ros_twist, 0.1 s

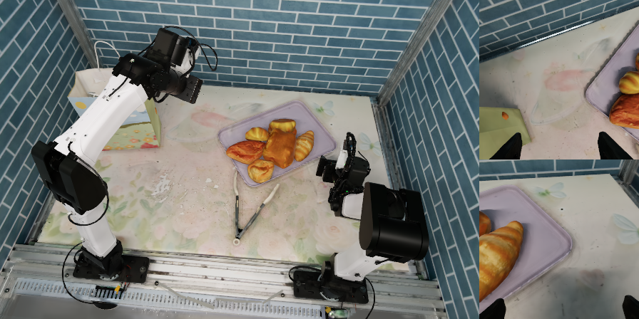R 383 -344 72, 89 -6 -45, -7 -100 1, 93. L 443 134 296, 66 -11 -74, -30 -95 -12, 64. Camera -154 -47 884, 53 2 -85, 8 -100 2

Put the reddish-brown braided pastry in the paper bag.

right_twist: {linear: {x: 0.000, y: 0.000, z: 0.000}, angular: {x: 0.00, y: 0.00, z: 0.00}}
right_gripper: {position: 0.093}
left_twist: {linear: {x: -0.029, y: -0.089, z: -0.080}, angular: {x: -0.57, y: 0.14, z: 0.44}}
left_gripper: {position: 0.064}
